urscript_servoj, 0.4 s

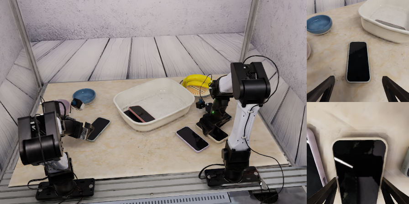R joints -1 93 46 -38 -4 -31, 268 -298 22, 9 7 -99, 50 -86 -1, 76. L joints 13 58 16 -2 34 28, 268 268 89, 70 -42 -58, -51 -86 2, 86. Camera -614 38 865, 79 -6 -60, -9 -100 -1
servoj([-0.0131, 1.6220, 0.8069, -0.6693, -0.0682, -0.5344]) # right
rq_move(34) # right
servoj([0.2217, 1.0086, 0.2725, -0.0435, 0.5998, 0.4811]) # left
rq_move(3) # left

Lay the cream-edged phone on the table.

servoj([-0.0203, 1.6211, 0.7993, -0.6568, -0.0657, -0.5376]) # right
rq_move(153) # right
rq_move(0) # left
